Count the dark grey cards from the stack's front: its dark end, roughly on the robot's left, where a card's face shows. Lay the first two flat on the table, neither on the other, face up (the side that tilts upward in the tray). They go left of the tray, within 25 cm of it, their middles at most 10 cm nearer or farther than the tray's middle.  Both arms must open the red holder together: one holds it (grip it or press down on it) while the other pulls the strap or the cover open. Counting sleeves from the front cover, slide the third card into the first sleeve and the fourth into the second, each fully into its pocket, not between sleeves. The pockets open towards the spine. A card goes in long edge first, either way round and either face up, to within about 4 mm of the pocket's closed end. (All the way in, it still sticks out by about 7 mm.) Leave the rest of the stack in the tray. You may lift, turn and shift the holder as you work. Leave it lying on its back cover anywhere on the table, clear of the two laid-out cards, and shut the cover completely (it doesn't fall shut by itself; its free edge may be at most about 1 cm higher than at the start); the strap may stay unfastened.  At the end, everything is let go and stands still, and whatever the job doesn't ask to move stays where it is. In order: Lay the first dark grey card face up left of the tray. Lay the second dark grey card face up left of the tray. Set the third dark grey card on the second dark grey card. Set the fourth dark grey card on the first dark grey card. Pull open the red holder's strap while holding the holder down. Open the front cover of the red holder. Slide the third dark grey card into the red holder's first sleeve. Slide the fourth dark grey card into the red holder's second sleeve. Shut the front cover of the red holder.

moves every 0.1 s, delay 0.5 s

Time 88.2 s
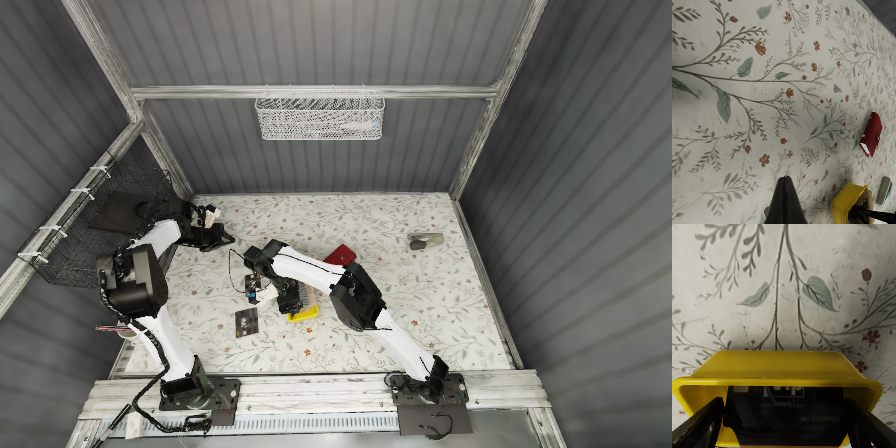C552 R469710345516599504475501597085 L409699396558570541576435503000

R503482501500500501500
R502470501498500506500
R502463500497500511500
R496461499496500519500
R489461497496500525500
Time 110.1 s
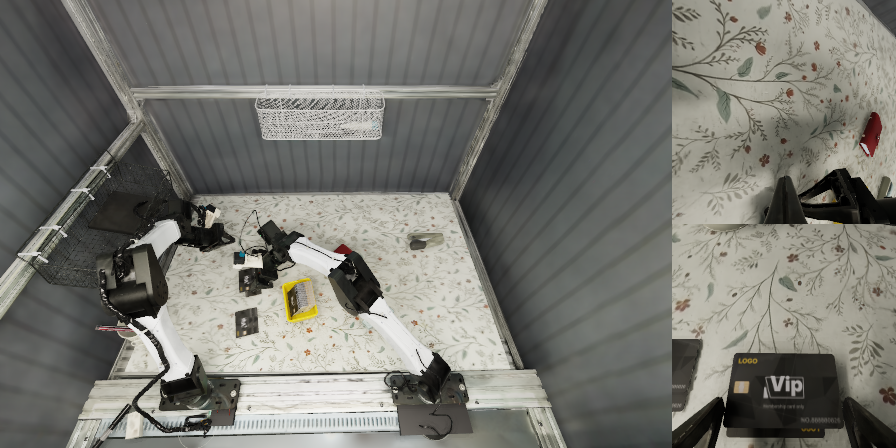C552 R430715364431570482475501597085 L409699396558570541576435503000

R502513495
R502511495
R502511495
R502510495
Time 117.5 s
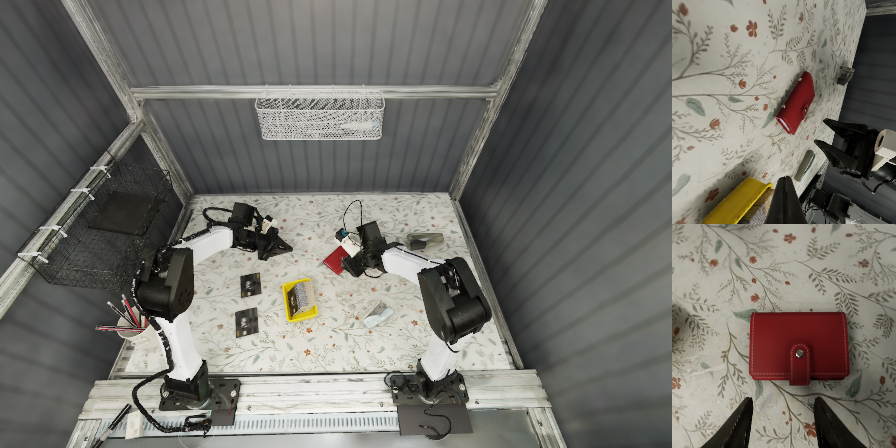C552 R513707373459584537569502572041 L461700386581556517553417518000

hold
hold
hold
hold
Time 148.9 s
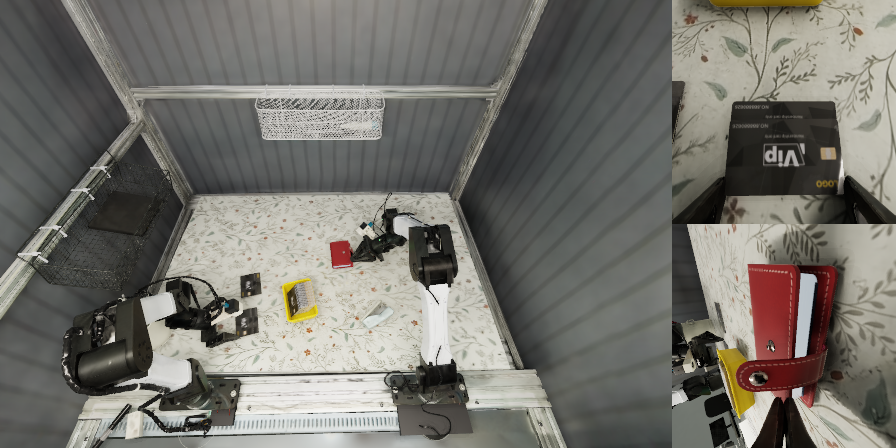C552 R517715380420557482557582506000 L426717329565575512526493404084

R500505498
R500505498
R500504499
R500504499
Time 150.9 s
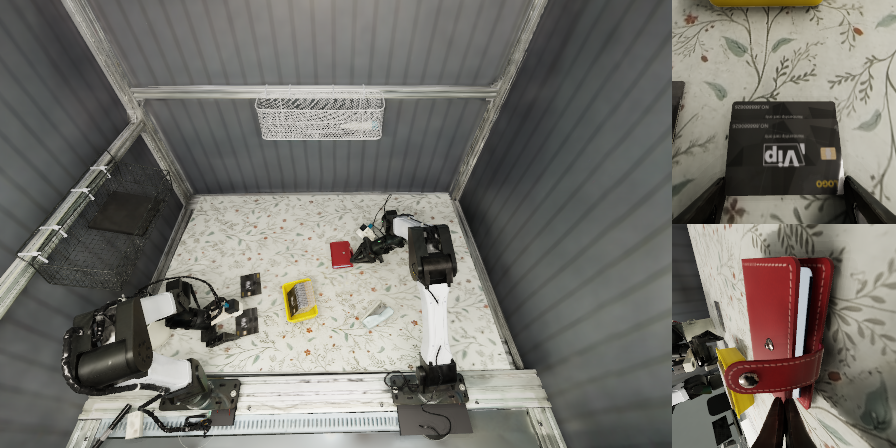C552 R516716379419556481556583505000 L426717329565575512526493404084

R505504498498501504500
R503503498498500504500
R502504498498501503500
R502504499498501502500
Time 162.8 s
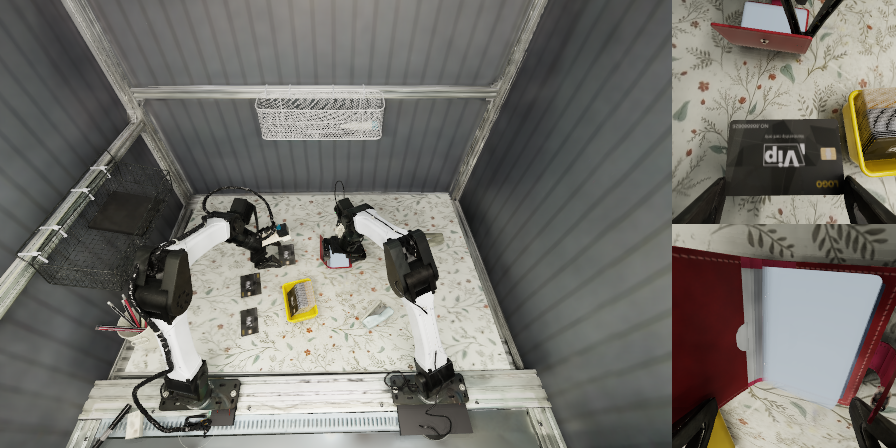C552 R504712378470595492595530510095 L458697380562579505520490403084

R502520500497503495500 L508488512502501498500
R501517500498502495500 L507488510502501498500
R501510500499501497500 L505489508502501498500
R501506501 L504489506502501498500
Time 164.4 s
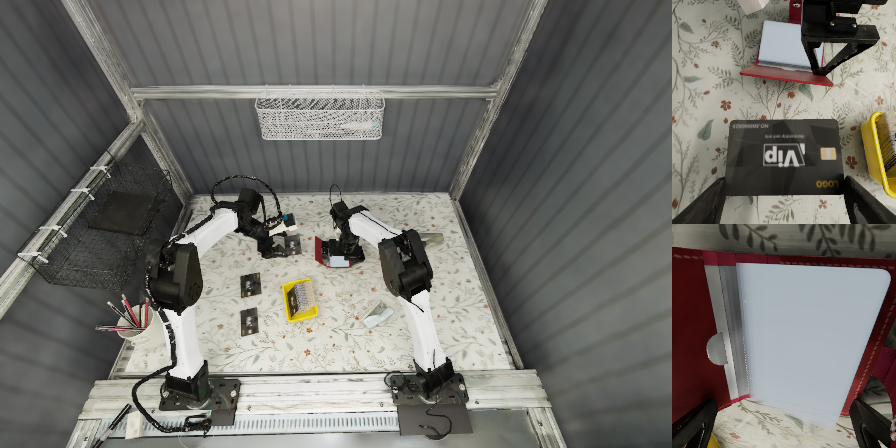C552 R504716378477597491597523508095 L462694387562578506520492402084

R500504500
R500504500
R500502499500501501500
R500500499500501502500
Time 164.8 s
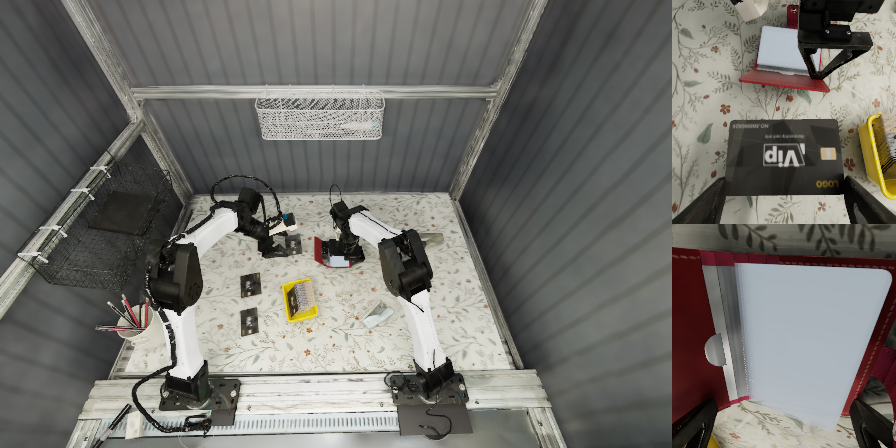C552 R504716378477597491597523508095 L463694387563577505519491402084

R501498498499502504500
R500496497499502505500
R498495496499502506500
R498493495499503507500
R497492495499503508500
R496492495498502508500
R495492495498501508500
R494492494498501508500
R494495494498501507500
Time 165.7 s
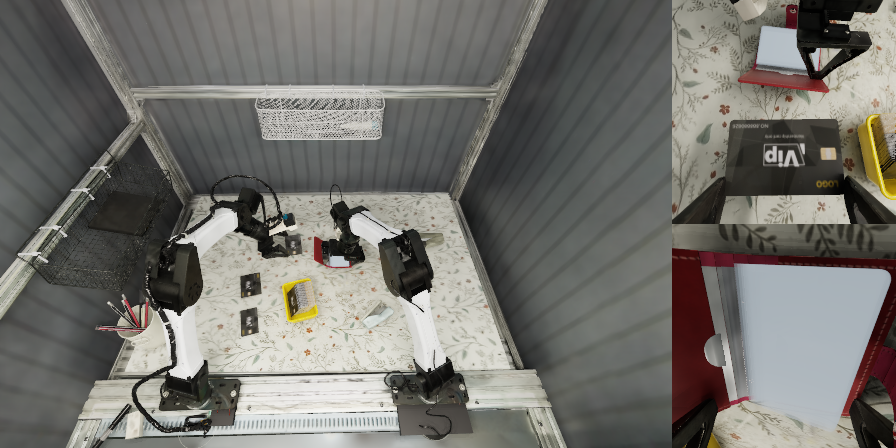C552 R504716378476597492597524507095 L463694387563577505518491402084

R494498494498500507500
R494500494498500507500
R495502494498500508500
R497502494498500511494
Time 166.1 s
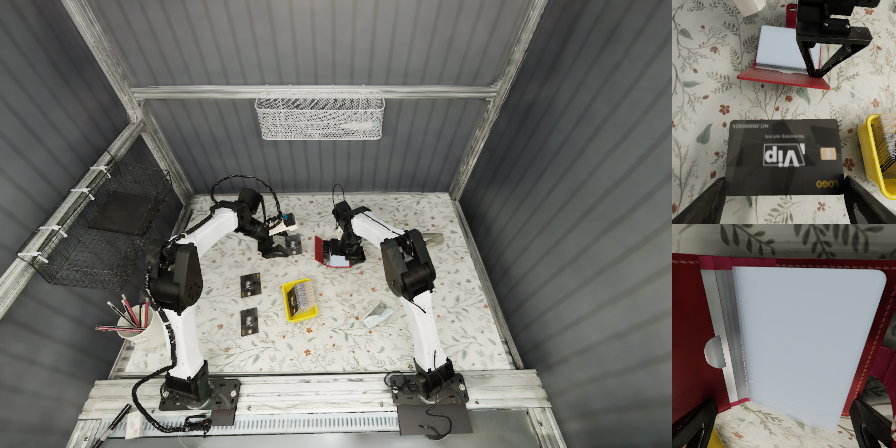C552 R504716378473596493596527506095 L463694387563577505518491402084

R499502494497500513494
R500502493497499515488
R499502493497498515490
R499502492497497514488
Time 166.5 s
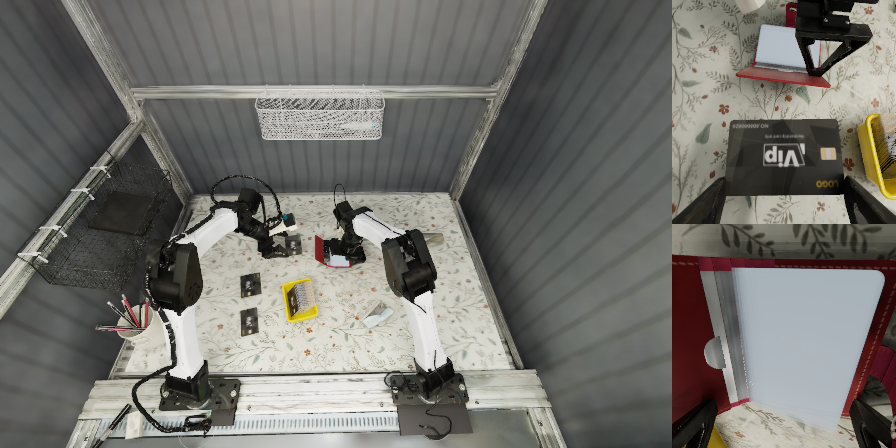C552 R504716378472596493596529505095 L463694387563577505518491402084

R499502492498496514493
R500502492498496514490
R500502493499496513493
R500503493499496512489
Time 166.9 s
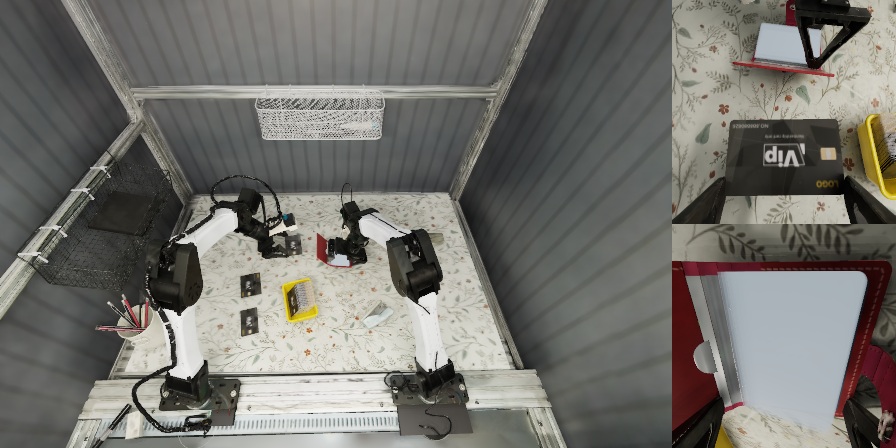C552 R506716378463593494593537502082 L462694387563577505518491402084

R500503493500496512492
R500504494500496508488
R500506495501496504489
R500507496501496501488
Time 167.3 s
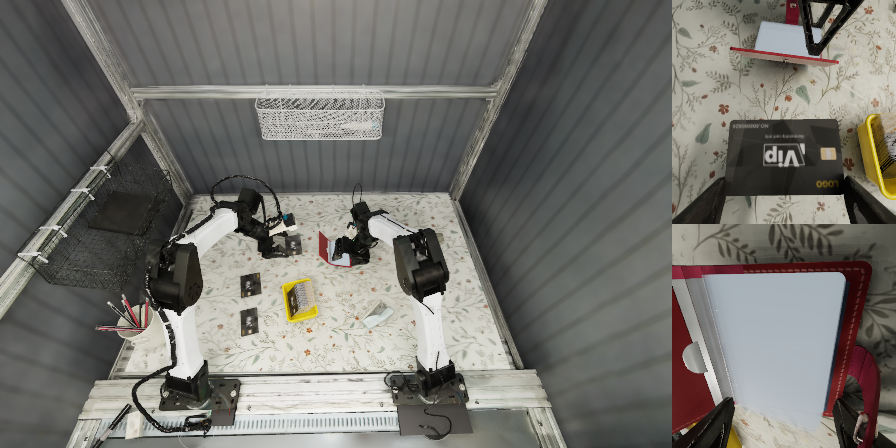C552 R508716379452588492588548500068 L462694387563577505518491402084

R500507497501496501488
R500508497501496500488 L515502503
R501508498501496500488 L529504506500501501500
R500507498501496500491 L535505508501502501500
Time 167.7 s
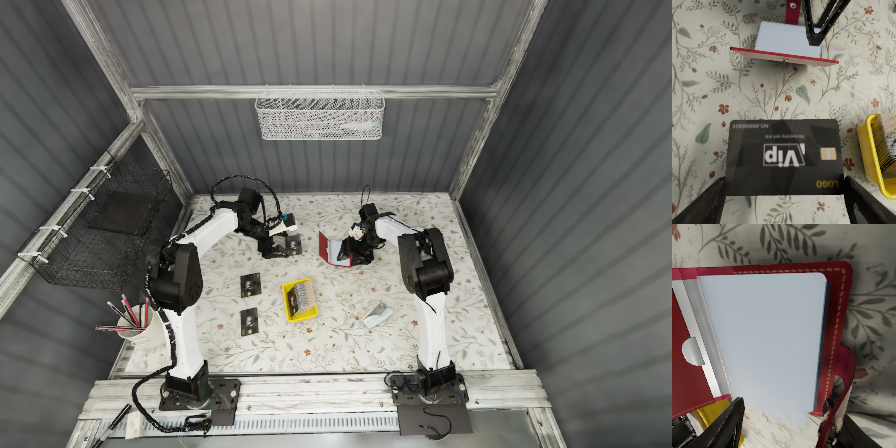C552 R511716379445583492583555499050 L462694387563577505518491402084

R500507499501496499488 L541505512
R501508500501496499488 L541504515503501501500
R500508500501496499492 L533502517503500500500
R500507499501497499500 L527509516503499500500
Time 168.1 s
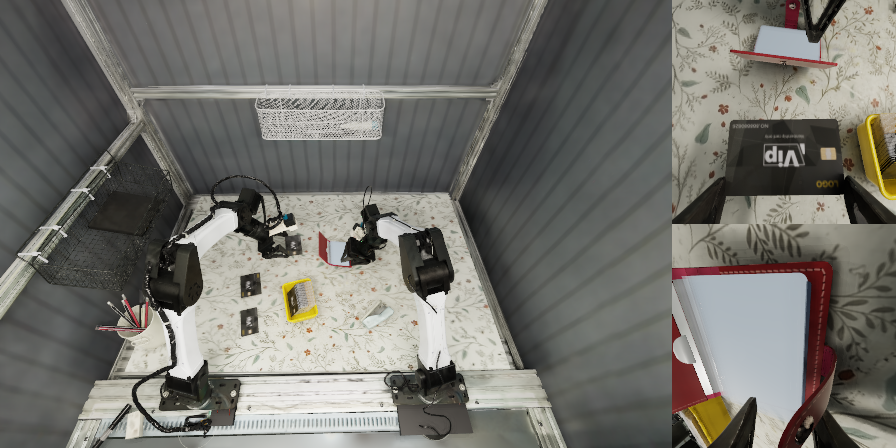C552 R512717379445583491584555499032 L465695386563577504518490402084

R499507498501497499500 L519514512503498501500
R500507498 L513514511503497501500
R500507498 L509514510503498501500
R499507498 L505514509503498501500
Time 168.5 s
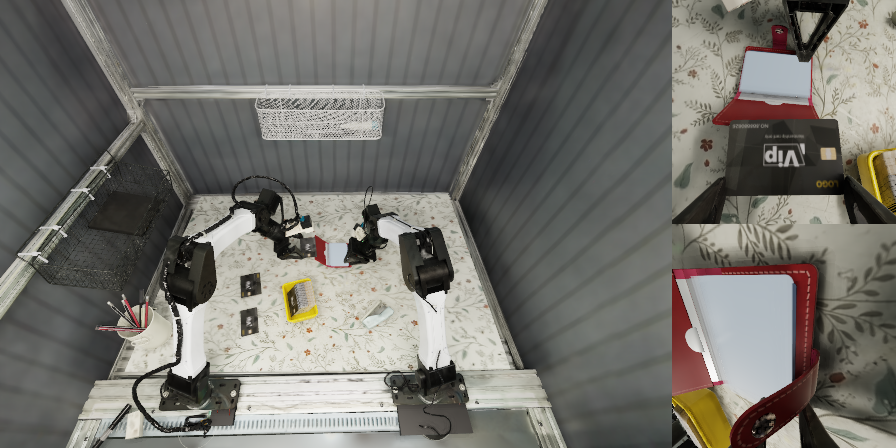C552 R513718379446584491584554500018 L477697387563577500513489402084

R499507498 L502516508503498501500
R500507499 L501514506502498501500
R500507498 L501512506503499501500
R500507498 L501510507503499501500
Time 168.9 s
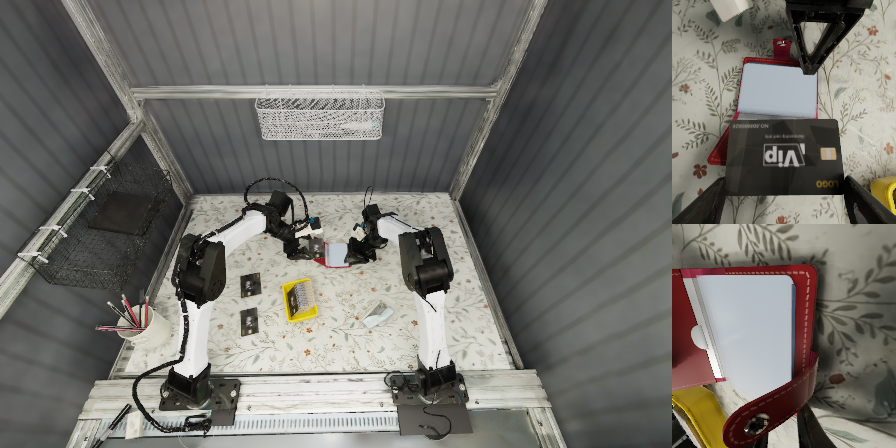C552 R513718379446584491584554500017 L482701389563577500513489401084

R500507498 L501511507503499501500
R500507498 L501512506
R500507498 L500513506
R499507498 L500510506
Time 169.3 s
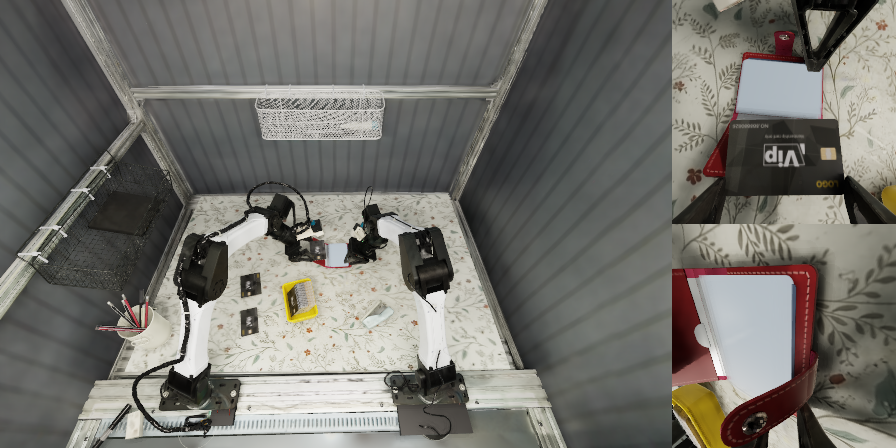C552 R513718379446584491584554500017 L483705389563577500514489402084

R500507498 L501507506
R500507498 L502506506
R500507498 L502506506
R500507498 L502506506
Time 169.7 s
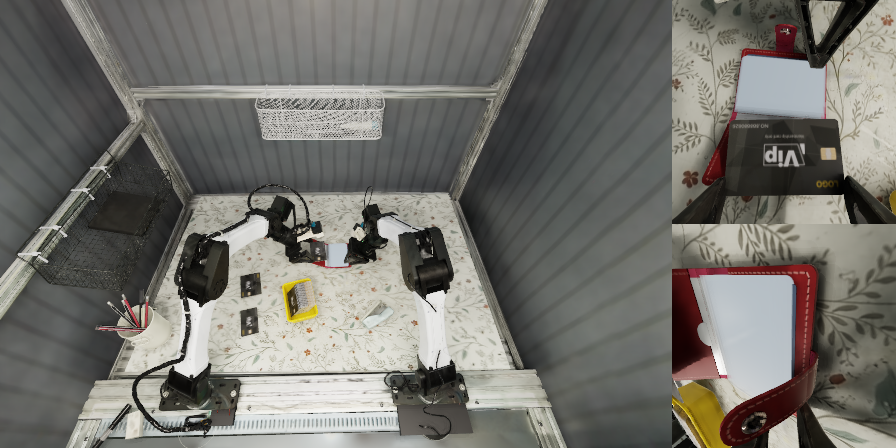C552 R513718379446584491584554500017 L483707389563577501514489401084

R500507498 L502505505
R500507498 L502502503
R500507498
R500507498 L501498500
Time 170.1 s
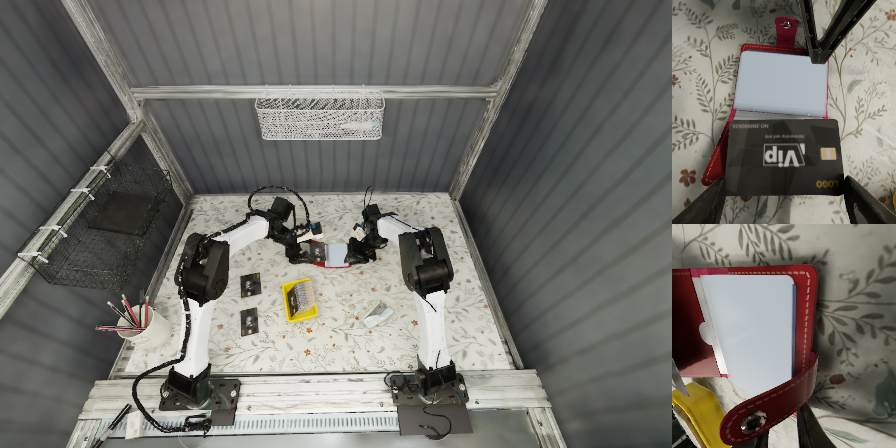C552 R513718379446584491584554500017 L482708389563578501514490401084

R500507498 L500498499
R500507498 L500498499
R500507498 L500498499
R500507498 L499498499
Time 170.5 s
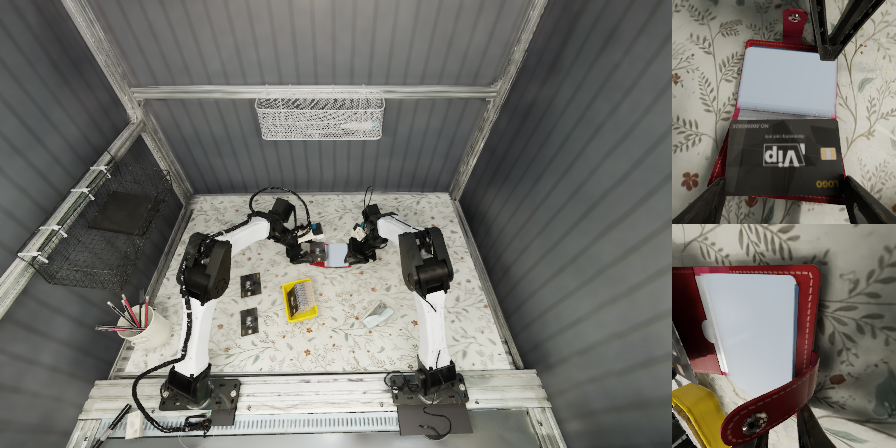C552 R513718379446583491584555500017 L483710391563578503514492401084

R500507498 L499498499
R500507498 L499498499
R500507498 L499498499
R500507498 L499498499
R500507498 L500502499500498500500
R500507498 L501506500500497500500
R500507498 L502505501
R500507498 L504501504502497499500
R500507498 L505501506503497499500
R500507498 L504502506503497499500
R500507498 L505500506503498499500
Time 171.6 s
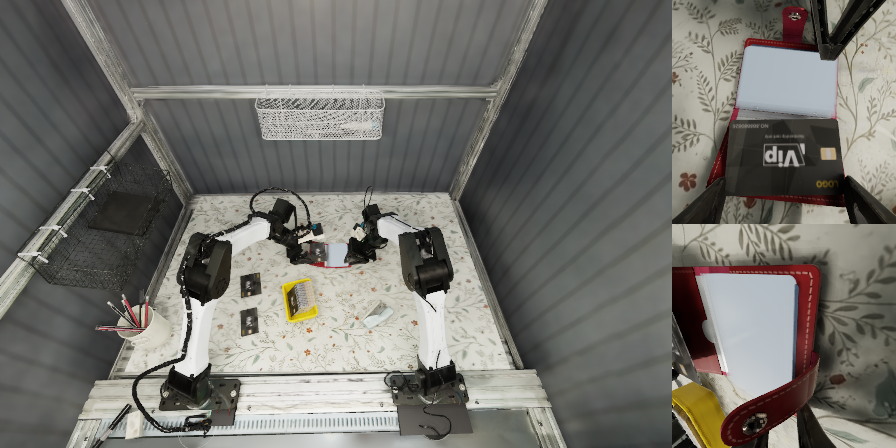C552 R513718379446583491584555500017 L483711390562578502515490402084

R500507498 L507499506503498498500
R500507498 L508499506503499498500
R500507498 L508499505
R500507498 L506499505
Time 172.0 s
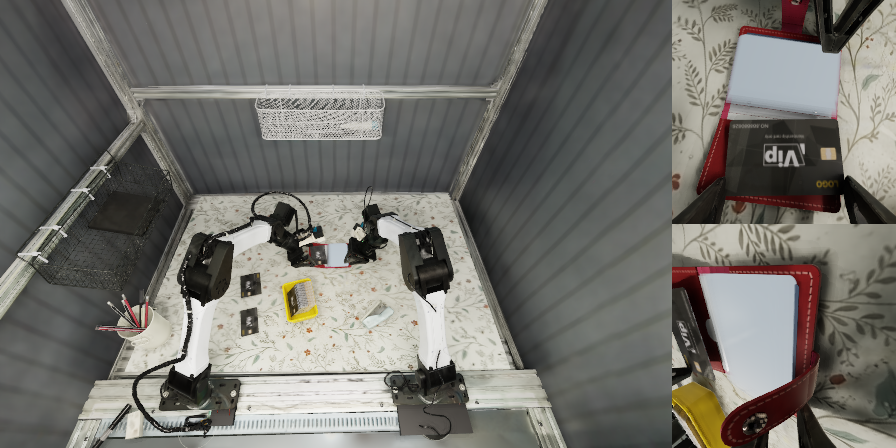C552 R513718379446583491584555500017 L483714389562579503518489402084

R500507498 L504500505
R500507498 L503500505
R500507498 L502500505
R500507498 L502500505
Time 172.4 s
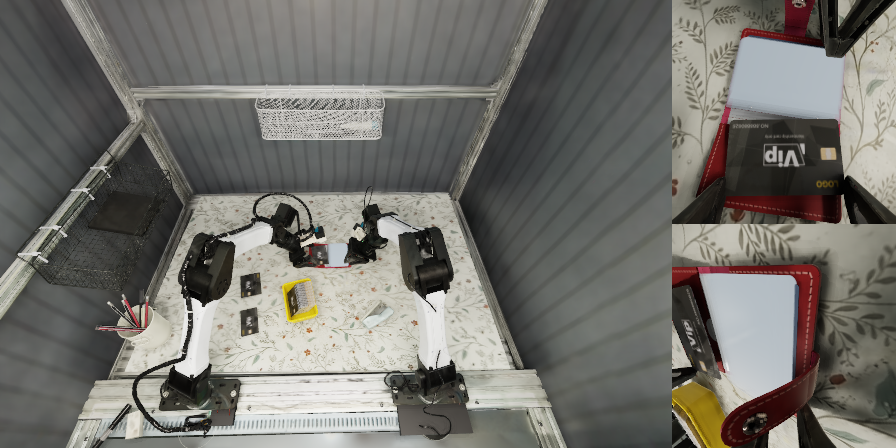C552 R513718379446583491584555500017 L484714390562578504519490402084

R500507498 L502500504
R500507498 L502500504
R500507498 L501501503
R500507498 L501501502
R500507498 L500502501
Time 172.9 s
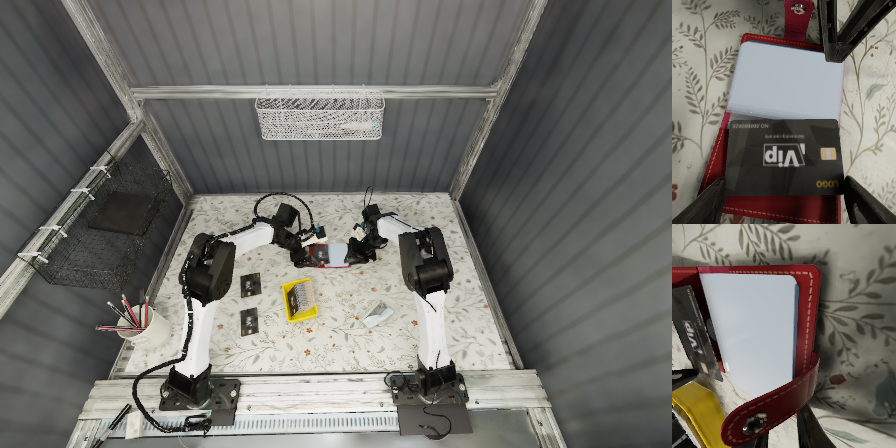C552 R513718379446583491584555500017 L485714390562578505520490402084

R500507498
R500507498
R500507498
R500507498
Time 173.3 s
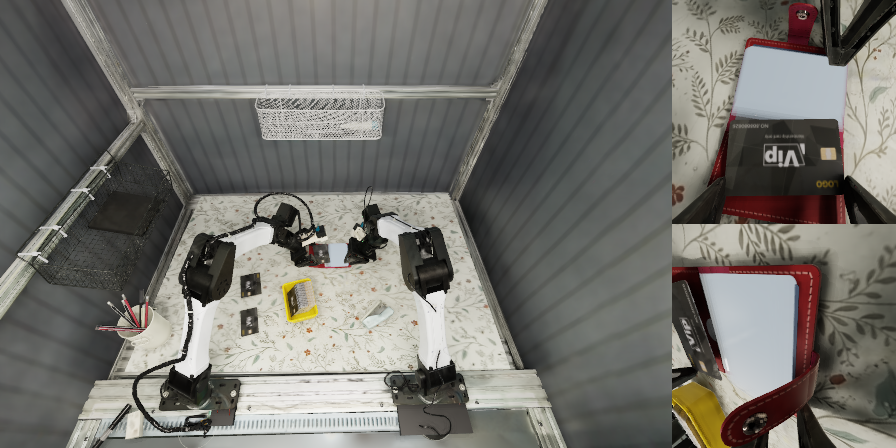C552 R513718379446583491584555500017 L485713391563578506520492402084

R500507498
R500507498
R500507498
R500507498 L501500500
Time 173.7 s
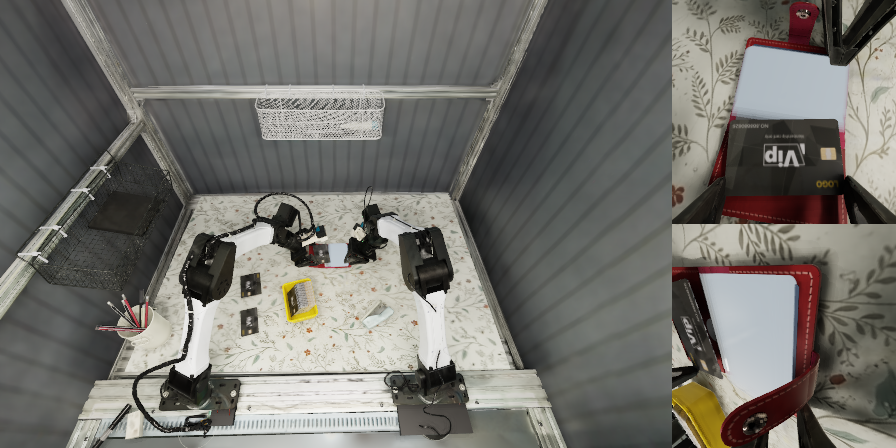C552 R513718379446583491584555500017 L485714391563578506520492402084

R500507498 L502500500
R500507498 L504500500
R500507498 L505500500
R500507498 L506500501
R500507498 L507499501
R500507498 L506498502
R500507498 L506498502
R500507498 L505498502
R500507498 L503499501
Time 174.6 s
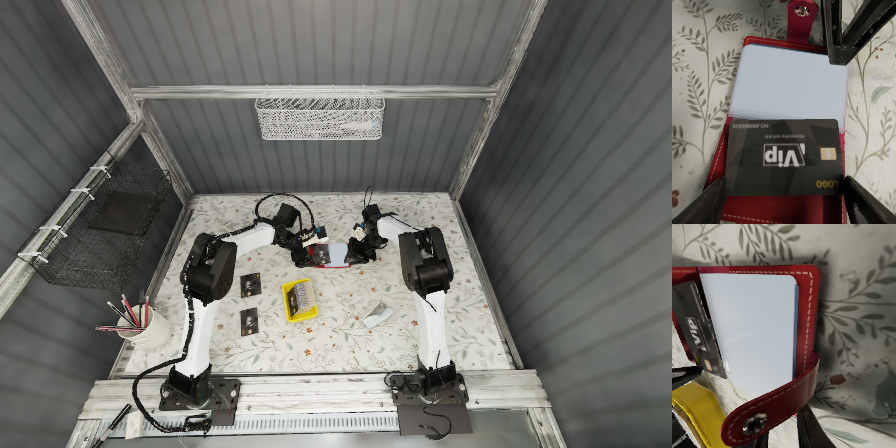C552 R513718379446583491584555500017 L486715390563578505519491402084

R500507498 L502499501
R500507498
R500507498
R500507498
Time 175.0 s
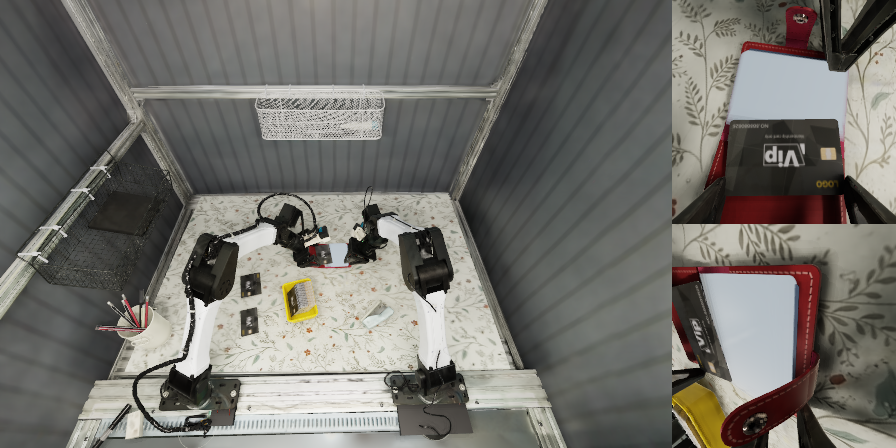C552 R513718379446583491584555500017 L488714391563578506519491402084

R500507498
R500507498
R500507498
R500507498
R500507498
R500507498
R500507498
R500507498 L496499500
R500507498 L493499500
R500507498 L493499499501500501500
R500507498 L491499499
R500507498 L489499498
R500507498 L488498498
R500507498 L490499497502501500500
R500507498 L490499497
R500507498 L491499497
R500507498 L492499497
R500507498 L492499497
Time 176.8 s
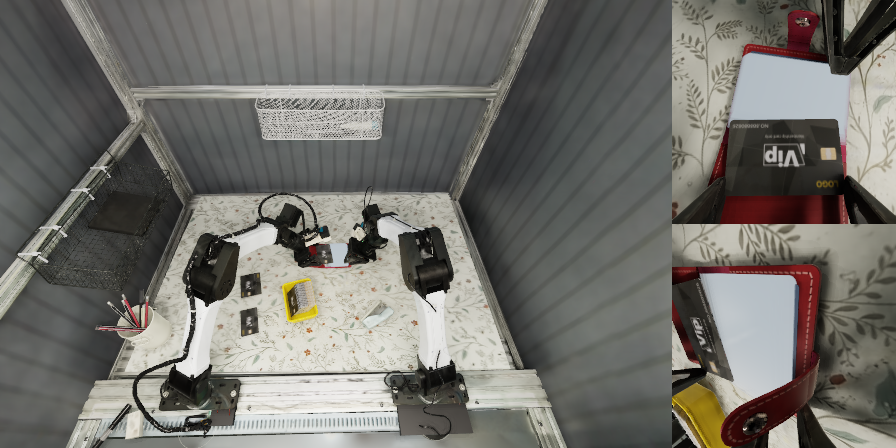C552 R513718379446583491584555500017 L488714391563578506519492402084

R500507498 L492499497
R500507498 L492499497
R500507498 L492499497
R500507498 L492499496
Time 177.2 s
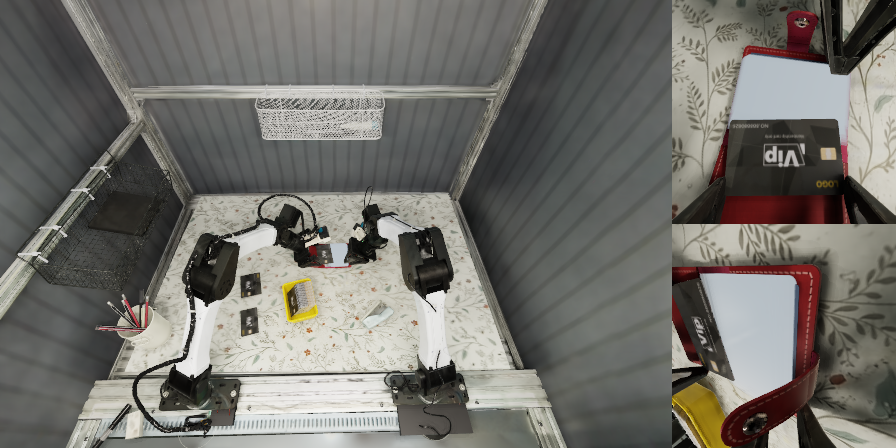C552 R513718379446583491584555500017 L488715391564577507519493402084

R500507498 L493499497
R500507498 L494499498
R500507498 L496499499
R500507498 L498498499
R500507498 L501495500
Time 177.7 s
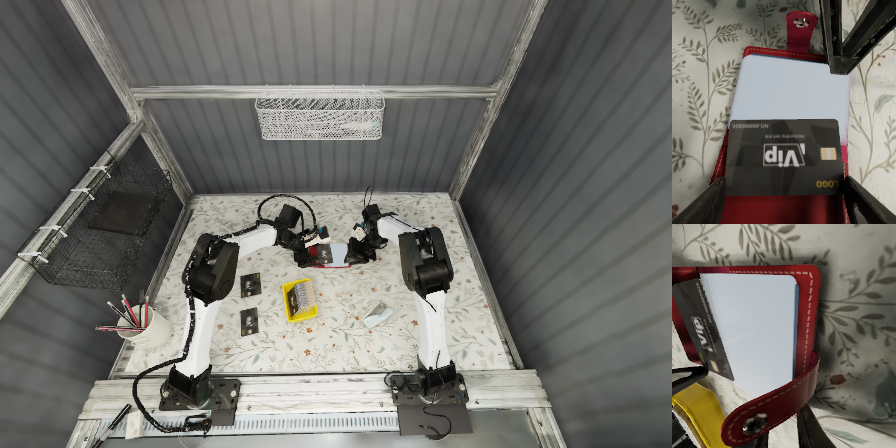C552 R513718379446583491584555500017 L488715391564576507518494402084

R500507498 L502494501
R500507498 L502494501
R500507498 L502495501
R500507498 L502495501
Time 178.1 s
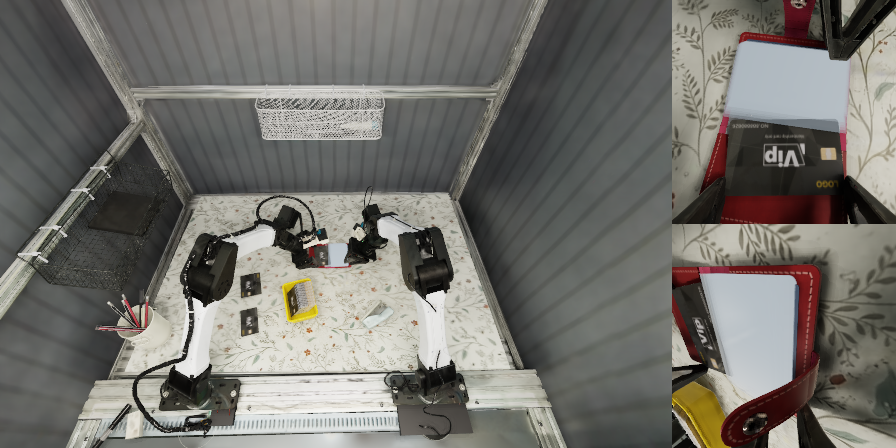C552 R513718379446583491584555500017 L486716390562578507519494402084

R500507498 L503495502
R500507498 L503495502
R500507498 L503495502
R500507498 L503496502
R500507498 L503496501
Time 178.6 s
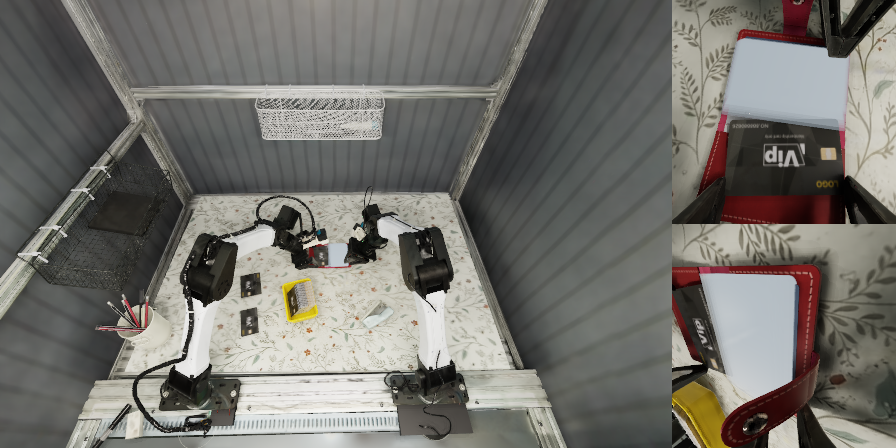C552 R513718379446583491584555500017 L486716390561579506519493402084

R500507498 L502497501
R500507498 L502497501
R500507498 L502498501
R500507498 L502499501
R500507498 L501499502
R500507498 L501499502
R500507498 L501499503
R500507498 L501500504
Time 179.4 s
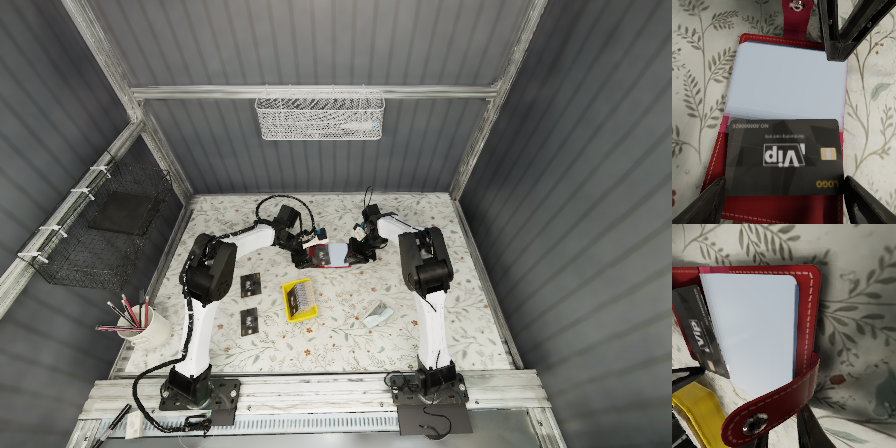C552 R513718379446583491584555500017 L486715390562578506519493402084

R500507498 L501501503
R500507498 L501503502
R500507498 L502504500
R500507498 L503505499
R500507498 L503506499
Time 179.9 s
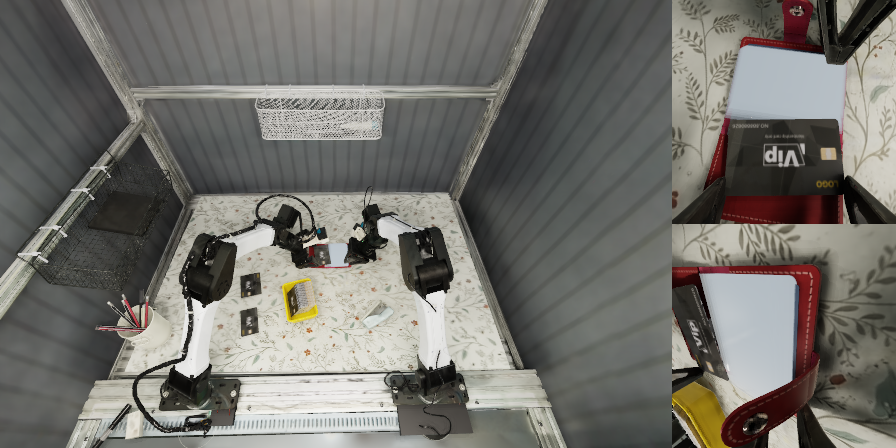C552 R513718379446583491584555500017 L486714390563578507519494402084

R500507498 L504507498
R500507498 L505507498
R500507498 L505507498
R500507498 L505508498
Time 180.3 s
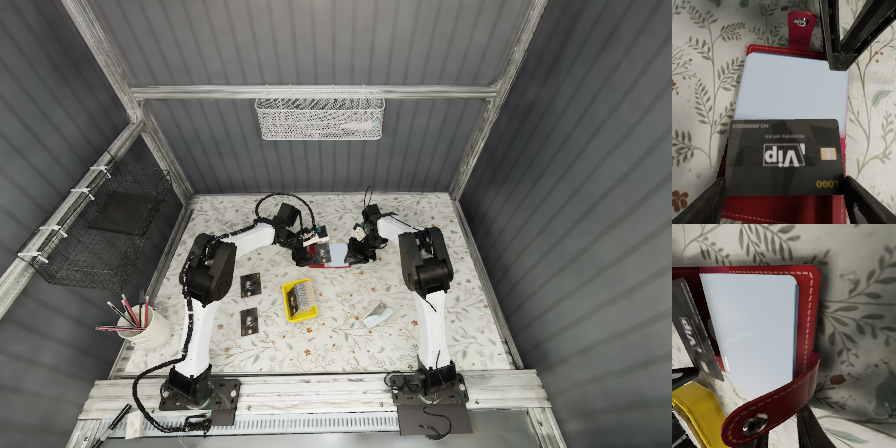C552 R513718379446583491584555500017 L487713391563577508519495402084

R500507498 L506508498
R500507498 L505509497
R500507498 L505509497
R500507498 L504510496
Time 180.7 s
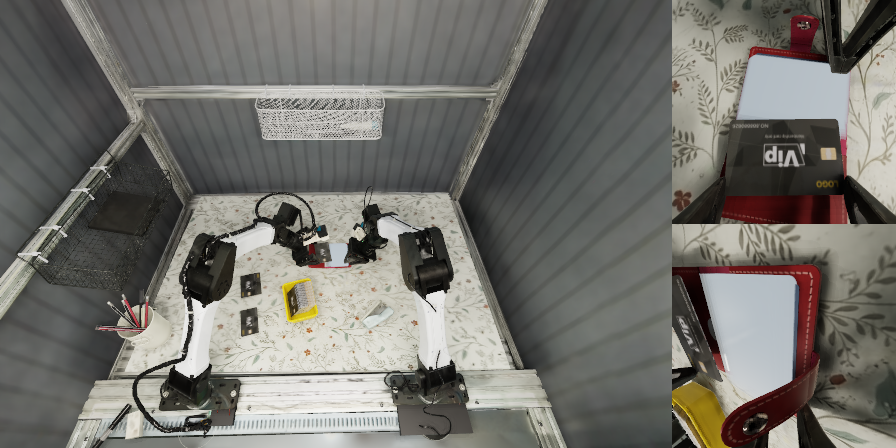C552 R513718379446583491584555500017 L487713391563577508519495402084

R500507498 L504510496
R500507498 L504510496
R500507498 L503510497
R500507498 L501510498
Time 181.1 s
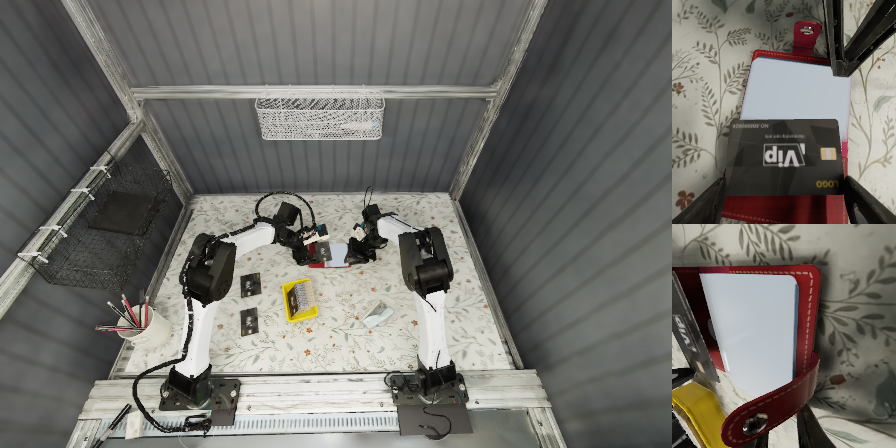C552 R513718379446583491584555500017 L487712392563577509520495402084

R500507498 L499509500
R500507498 L498509500
R500507498 L498508500
R500507498 L498507500
R500507498 L498504500
R500507498
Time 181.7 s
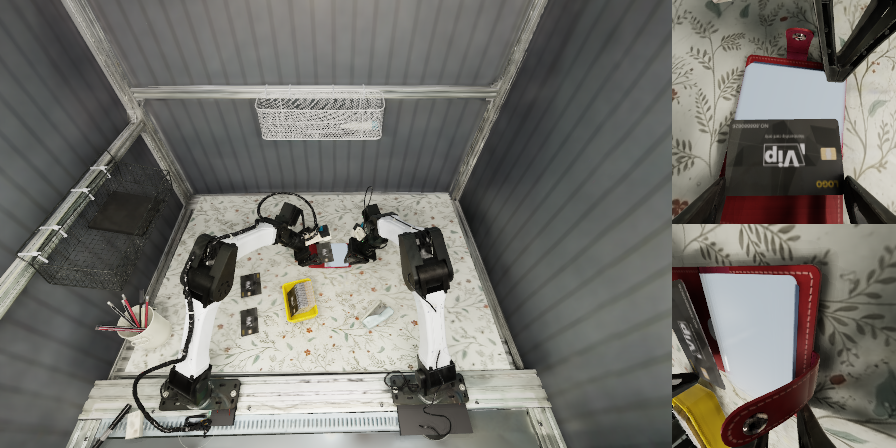C552 R513718379446583491584555500017 L489712391564577508519495402084

R500507498
R500507498
R500507498 L497500500
R500507498 L494500500
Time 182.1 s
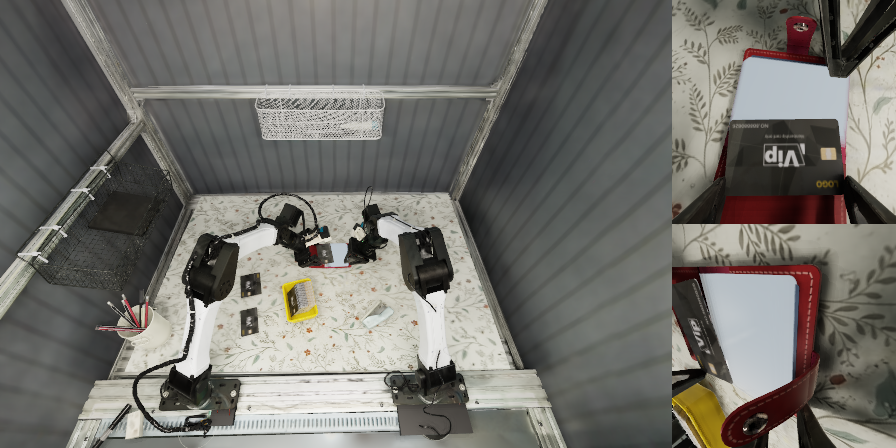C552 R513718379446583491584555500017 L488714391563577507519494402084

R500507498 L491500501
R500507498 L490500500
R500507498 L490500499
R500507498 L488500499
R500507498 L489500499
R500507498 L491501497
R500507498 L493501496
R500507498 L495501496
R500507498 L496500497
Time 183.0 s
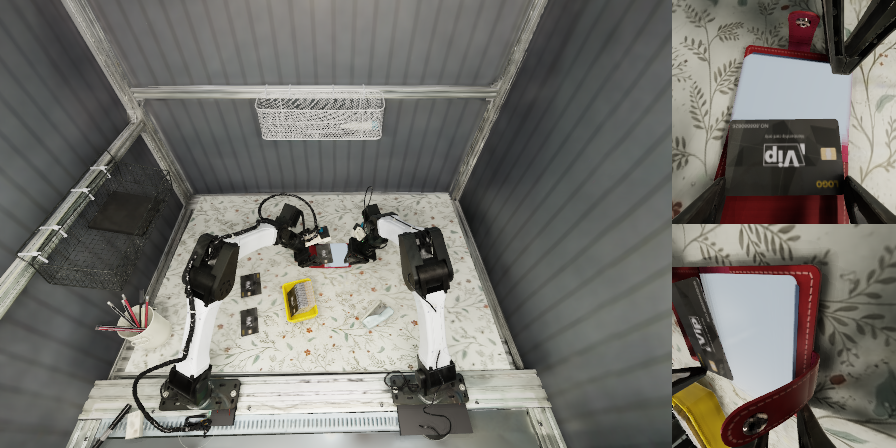C552 R513718379446583491584555500017 L488714391563578508519494402084

R500507498 L497500497
R500507498 L497500497
R500507498 L498500497
R500507498 L498501497
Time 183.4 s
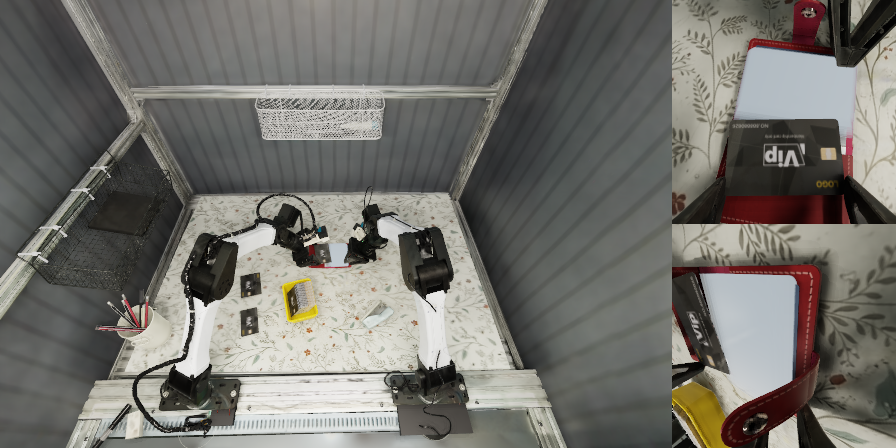C552 R513718379446583491584555500017 L486715392562578508520494402084

R500507498 L498501497
R500507498 L498500497
R500507498 L498500497
R500507498 L498500497
R500507498 L498500497
R500507498 L498499498
R500507498 L499498499
R500507498 L499497500
R500507498 L500497500
R500507498 L501497500
R500507498 L501497500
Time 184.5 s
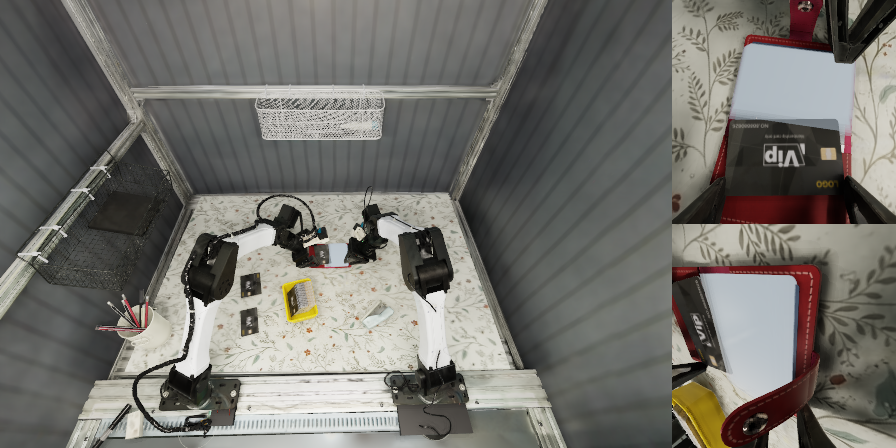C552 R513718379446583491584555500017 L486716391562578507519494402084

R500507498 L501497500
R500507498 L500497500
R500507498 L500498500
R500507498 L500498500
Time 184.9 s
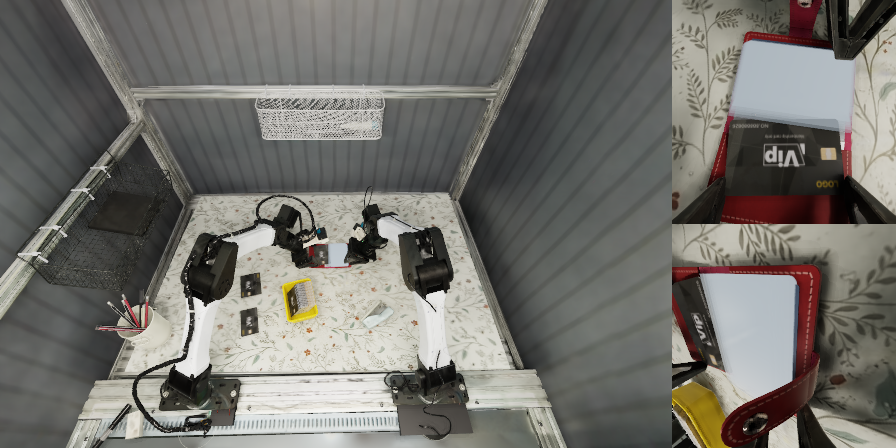C552 R513718379446583491584555500016 L486716391562578507519494402084

R500507498 L496497500
R500507498 L492498500
R500507498 L489497499
R500507498 L488497499
R500507498 L490497500
R500507498 L493497500
R500507498 L496497499
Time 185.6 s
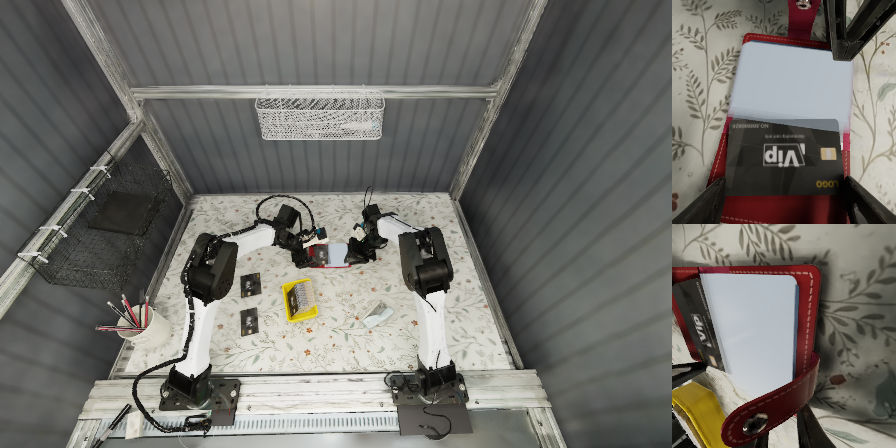C552 R513718379446583491584555500016 L486716391563578506518493402084

R500507498 L497496499
R500507498 L499497499
R500507498 L501497499
R500507498 L503497499
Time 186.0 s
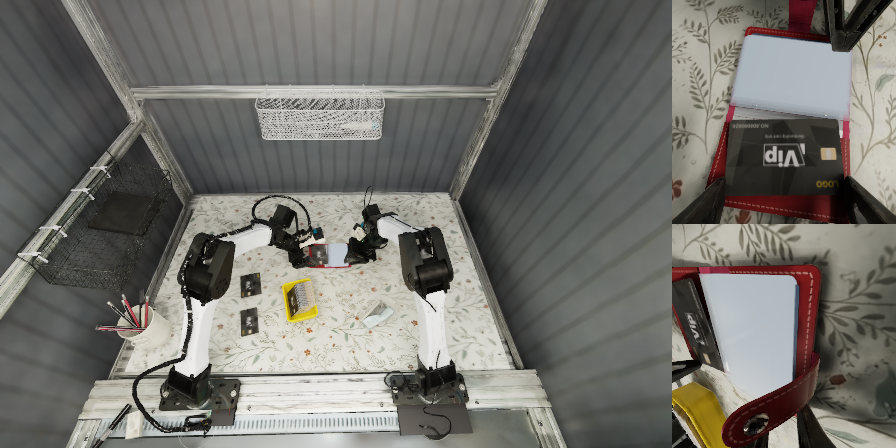C552 R513718379446583491584555501016 L483715391563577506518493402084

R500507498 L505498499
R500507498 L506498499
R500507498 L506498500
R500507498 L508498501
R500507498 L509498501
R500507498 L509498501
R500507498 L508498501
R500507498 L505498503
R500507498 L504498504
R500507498 L504498504
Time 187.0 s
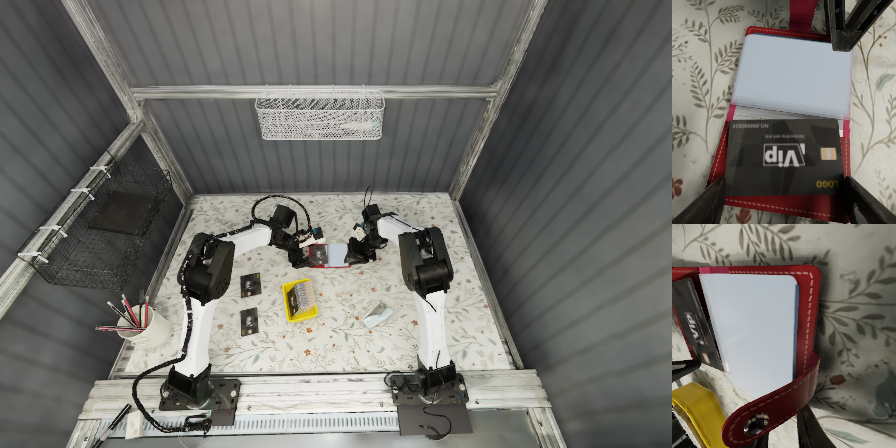C552 R513718379446583491584555501016 L483715391564577506518493402084

R500507498 L504498504
R500507498 L503499503
R500507498 L502501501
R500507498 L500503500
